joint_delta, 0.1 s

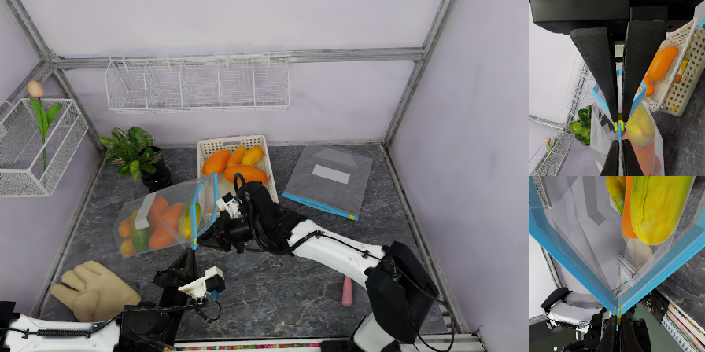R joints 46 91 63 -5 -43 72, 222 86 213, -5 93 -38, -7 -38 -92, 7. L joints -79 58 9 56 -70 74, 195 117 201, 98 -18 2, -5 -37 -93, 2. Camera -121 -60 875, 63 -1 -77, -3 -100 -1

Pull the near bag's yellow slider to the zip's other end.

R488515520480489491493 L501490498492517503498
